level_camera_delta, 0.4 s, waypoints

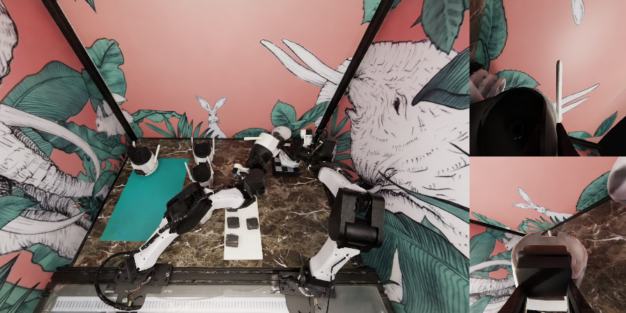R 226 574 539, -69 23 68, 45 88 15, 41. L 102 596 514, 3 -9 100, -49 -87 -7, 16. Camera 795, 1 77 64, 100 -1 0

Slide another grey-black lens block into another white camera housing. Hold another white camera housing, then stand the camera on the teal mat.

R487505497497498500459 L492502500500495500484
